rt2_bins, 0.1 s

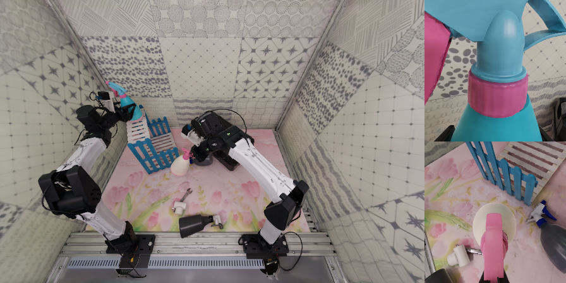R 304 26 289, 17 67 -72, 87 -45 -21, 5. L 551 364 372, 92 -38 4, -39 -92 3, 66. Camera -47 -60 802, 64 -1 -77, 0 -100 0

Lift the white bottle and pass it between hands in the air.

0 128 128 128 128 128 128 255 128 128 128 128 128 128 189
